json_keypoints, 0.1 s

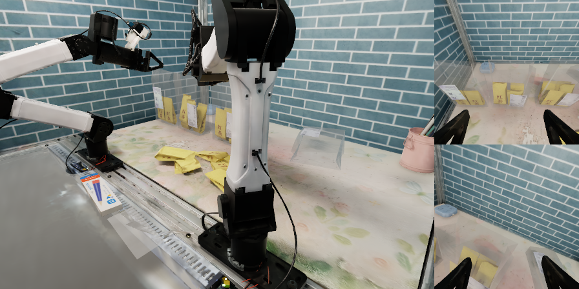R 350 26 281, 96 25 -12, 27 -91 31, 82. L 235 301 292, 96 1 -27, 1 -100 0, 88. Camera -292 -502 377, 67 63 -39, 68 -73 0
{"right": {"points": [234.1, -3.2, 295.5, 335.9, 72.6, 265.9, 363.3, -20.2, 297.0]}, "left": {"points": [119.0, 299.7, 323.7, 235.1, 246.3, 291.6, 234.2, 354.7, 291.5]}}

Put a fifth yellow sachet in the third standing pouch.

{"right": {"points": [234.3, -28.8, 278.0, 317.0, 52.1, 218.2, 363.5, -26.7, 261.4]}, "left": {"points": [119.0, 299.7, 323.5, 235.1, 246.2, 291.5, 234.2, 354.8, 291.4]}}
